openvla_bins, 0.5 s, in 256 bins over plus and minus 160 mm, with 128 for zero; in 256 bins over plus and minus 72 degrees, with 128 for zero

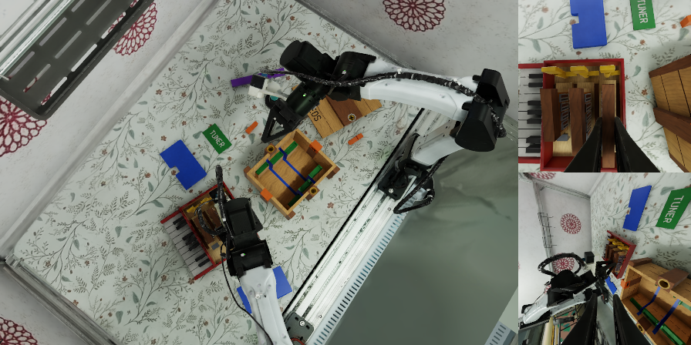R 22 -83 792, -65 66 38, 29 -24 93, 19. L -69 115 909, -26 -24 94, 84 -53 11, 15. Camera 985, 0 -19 -98

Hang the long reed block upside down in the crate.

128 128 128 128 128 128 55 126 125 127 128 128 128 15
